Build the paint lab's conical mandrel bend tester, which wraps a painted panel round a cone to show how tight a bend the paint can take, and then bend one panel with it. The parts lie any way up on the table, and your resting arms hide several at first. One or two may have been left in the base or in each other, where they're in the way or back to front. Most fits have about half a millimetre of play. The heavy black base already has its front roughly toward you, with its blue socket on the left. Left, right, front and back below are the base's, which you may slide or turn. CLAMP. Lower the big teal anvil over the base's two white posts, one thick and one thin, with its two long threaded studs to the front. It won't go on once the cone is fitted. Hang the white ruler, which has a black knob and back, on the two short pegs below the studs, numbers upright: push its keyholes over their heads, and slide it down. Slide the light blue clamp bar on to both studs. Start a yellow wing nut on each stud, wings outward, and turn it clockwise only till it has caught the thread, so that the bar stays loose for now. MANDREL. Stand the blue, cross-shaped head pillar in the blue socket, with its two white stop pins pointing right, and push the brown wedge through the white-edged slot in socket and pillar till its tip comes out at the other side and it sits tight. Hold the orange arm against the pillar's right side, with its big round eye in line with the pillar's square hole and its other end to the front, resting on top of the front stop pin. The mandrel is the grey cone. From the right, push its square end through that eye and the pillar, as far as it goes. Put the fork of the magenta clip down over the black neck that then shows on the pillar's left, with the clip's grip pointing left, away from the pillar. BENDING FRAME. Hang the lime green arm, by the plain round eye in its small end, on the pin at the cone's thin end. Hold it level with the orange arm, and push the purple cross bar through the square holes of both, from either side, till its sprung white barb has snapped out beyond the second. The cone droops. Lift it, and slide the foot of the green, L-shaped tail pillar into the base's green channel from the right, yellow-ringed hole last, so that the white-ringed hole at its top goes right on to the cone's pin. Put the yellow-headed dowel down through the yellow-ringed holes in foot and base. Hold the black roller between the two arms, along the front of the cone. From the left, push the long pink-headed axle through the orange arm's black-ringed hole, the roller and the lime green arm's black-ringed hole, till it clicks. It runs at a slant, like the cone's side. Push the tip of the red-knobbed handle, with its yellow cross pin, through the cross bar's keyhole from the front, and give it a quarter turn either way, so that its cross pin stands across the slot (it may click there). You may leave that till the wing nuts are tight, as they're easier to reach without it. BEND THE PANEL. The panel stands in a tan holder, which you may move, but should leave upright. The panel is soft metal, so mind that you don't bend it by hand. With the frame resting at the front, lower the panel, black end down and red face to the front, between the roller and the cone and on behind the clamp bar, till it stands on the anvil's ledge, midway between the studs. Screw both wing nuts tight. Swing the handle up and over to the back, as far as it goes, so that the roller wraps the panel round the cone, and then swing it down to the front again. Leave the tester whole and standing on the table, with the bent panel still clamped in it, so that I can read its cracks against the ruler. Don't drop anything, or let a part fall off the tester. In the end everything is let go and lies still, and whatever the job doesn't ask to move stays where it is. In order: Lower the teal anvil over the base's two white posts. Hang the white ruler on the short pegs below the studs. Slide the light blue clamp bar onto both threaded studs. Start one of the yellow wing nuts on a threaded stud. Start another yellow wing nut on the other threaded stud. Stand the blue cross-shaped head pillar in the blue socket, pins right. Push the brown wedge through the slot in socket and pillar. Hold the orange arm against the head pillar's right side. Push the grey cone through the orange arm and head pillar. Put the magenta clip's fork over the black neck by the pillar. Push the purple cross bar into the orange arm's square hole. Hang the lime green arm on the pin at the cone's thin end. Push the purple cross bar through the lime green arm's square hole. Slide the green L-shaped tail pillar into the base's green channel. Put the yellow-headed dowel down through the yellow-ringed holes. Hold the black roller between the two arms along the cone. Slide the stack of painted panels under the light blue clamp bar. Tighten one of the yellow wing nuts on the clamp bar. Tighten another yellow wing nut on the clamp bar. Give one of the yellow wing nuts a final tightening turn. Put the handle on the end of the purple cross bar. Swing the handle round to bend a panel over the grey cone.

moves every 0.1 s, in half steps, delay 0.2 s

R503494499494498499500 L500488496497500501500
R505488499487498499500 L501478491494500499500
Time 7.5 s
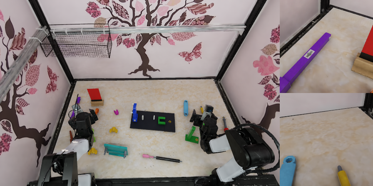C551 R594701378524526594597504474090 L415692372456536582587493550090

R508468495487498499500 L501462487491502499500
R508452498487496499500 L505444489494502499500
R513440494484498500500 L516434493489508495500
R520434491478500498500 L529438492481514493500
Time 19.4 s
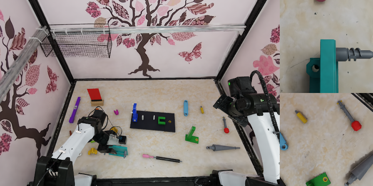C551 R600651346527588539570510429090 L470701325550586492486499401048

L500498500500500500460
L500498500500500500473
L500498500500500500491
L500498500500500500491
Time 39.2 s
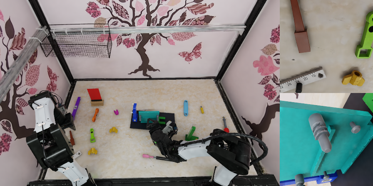C551 R516703357470542586530590467090 L405690344512599493592491538048

L476534424479470508500
L481530427480474506500
L483528431480476506500
L486526438482480506500
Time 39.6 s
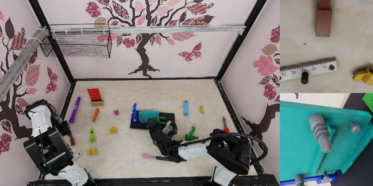C551 R516703357470541586530590467090 L402695335513598489586494551048

L491526438481480505500
L491518450484486504500
L493518458485490505500
L496518465488494504500
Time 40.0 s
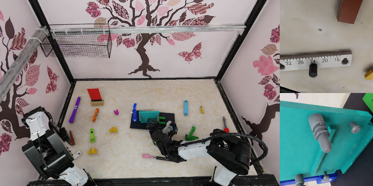C551 R516703357470542586530590467090 L401699326516597484578497562048

L499518464486494503500
L498516466486494503500
L496514467488496504500
L496516472491498504500
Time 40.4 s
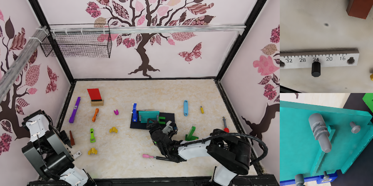C551 R516703357470542586530590467090 L402702323517597483576498565048

L495518474491498504500
L493518477491498504500
L494514480490500505500
L494508480490500505500
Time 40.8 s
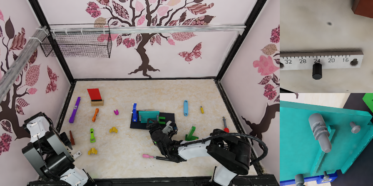C551 R516703357470542586530590467090 L402704322517597483575498566048

L494506480490500505500
L496504479489500503500
L497504477489500503500
L497504477489500503500
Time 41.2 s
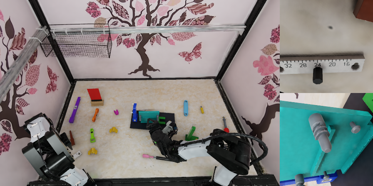C551 R516703357470542586530590467090 L402705322516597484575498566048

L498502480489500503500
L498500485492500502500
L499498490
L502498492
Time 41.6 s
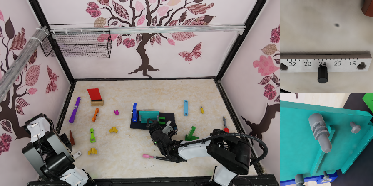C551 R516703357470542586530590467090 L401706321515597481575501566048

L503500495
L502500497
hold
hold
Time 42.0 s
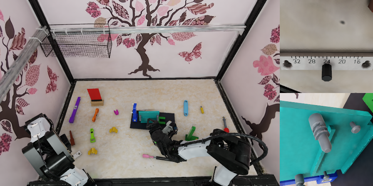C551 R516703357470542586530590467090 L401706320514597479575503566048

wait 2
L499520502504500500500
L497538505507500504500
L499550502505500503500
L497546505505500503500
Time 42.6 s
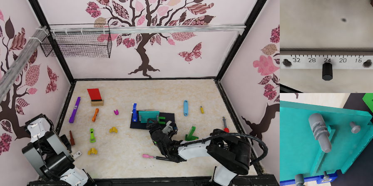C551 R516703357470542586530590467090 L402707319515596478575503566048

L496540507
L496536507503500502500
L496532507
L496528507
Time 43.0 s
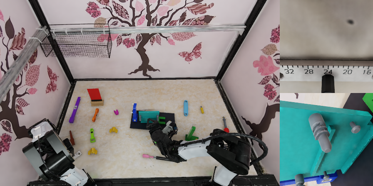C551 R516703357470542586530590467090 L403713317516596478575503566048

L497526505
L497524505
L497524505
L497524505
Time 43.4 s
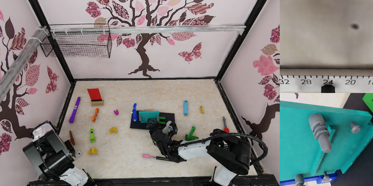C551 R516703357470542586530590467090 L404716316516596478575503566048

L497520505
L496514507
L495510509
L495510509
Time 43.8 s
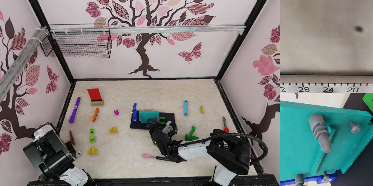C551 R516703357470542586530590467090 L404718316515596478575503566048

L496510507
L496510507
L497508505
L498504503
